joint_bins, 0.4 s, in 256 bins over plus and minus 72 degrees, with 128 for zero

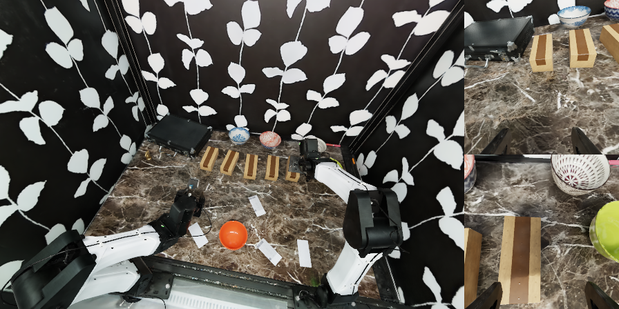R joints 9 108 76 -21 17 10, 484 -282 103, 60 -21 -77, -18 -98 12, 76. L joints -38 70 18 25 -32 -5, 304 177 103, 91 -4 -41, -12 -98 -16, 60. Camera -61 19 797, 64 2 -77, 7 -100 3

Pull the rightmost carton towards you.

127 143 155 103 121 132 210 109 131 135 118 116 116 167
